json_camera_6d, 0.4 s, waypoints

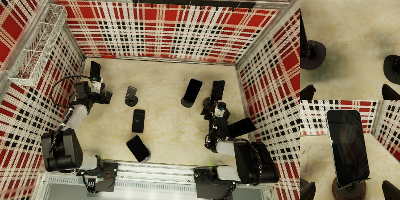R 374 32 877, 27 -77 58, 96 21 -16, 94. L -276 -43 910, 24 -30 92, 96 22 -18, 93. Camera 915, 1 -42 -91
{"right": {"position": [0.374, 0.032, 0.877], "rotation": [0.003, -0.601, -0.799, 0.964, 0.214, -0.157], "gripper": 0.094}, "left": {"position": [-0.276, -0.043, 0.910], "rotation": [0.151, -0.929, -0.336, 0.959, 0.220, -0.177], "gripper": 0.093}}

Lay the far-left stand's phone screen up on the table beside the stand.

{"right": {"position": [0.374, 0.032, 0.877], "rotation": [0.003, -0.601, -0.800, 0.964, 0.214, -0.157], "gripper": 0.094}, "left": {"position": [-0.345, -0.126, 0.891], "rotation": [0.220, -0.747, -0.628, 0.869, 0.443, -0.223], "gripper": 0.094}}
